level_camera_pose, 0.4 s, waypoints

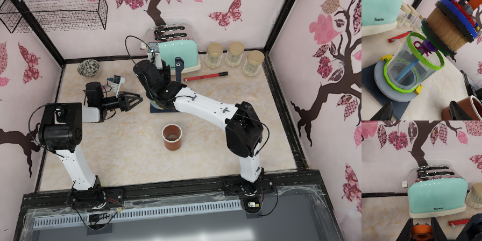R -99 614 569, -5 24 97, 100 2 4, 23. L -200 798 521, 93 16 33, 36 -64 -69, 65. Camera 915, -1 89 45, 100 1 0
R475653392495524597600502504023 L450700380593516533536436431065

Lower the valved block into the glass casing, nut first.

R475656392496526597600500504000 L450699380593516533536437432066
